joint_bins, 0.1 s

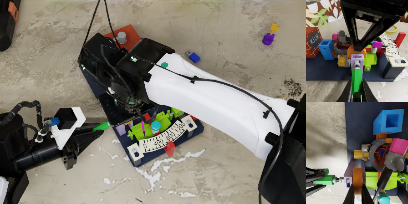R joints 51 124 110 -63 4 24, 302 59 101, 18 14 -97, 45 -89 -4, 13. L joints -11 91 12 56 47 18, 271 124 75, 46 -85 -27, -88 -48 -1, 15. Camera 11 17 709, 46 -3 -89, -3 -100 2

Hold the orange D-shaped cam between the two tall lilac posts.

128 128 128 128 128 128 0 126 128 129 126 126 127 0
